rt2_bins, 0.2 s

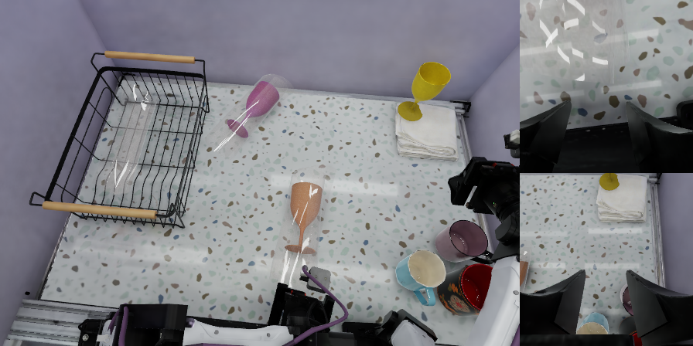R 290 -427 262, 85 -6 -52, -8 -100 -1, 56. L 63 -99 29, 60 -12 -79, -23 -97 -3, 72. Camera 5 -14 867, 44 1 -90, 1 -100 0

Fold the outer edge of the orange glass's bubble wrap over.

0 128 128 128 128 128 128 88 125 130 123 130 133 128 41
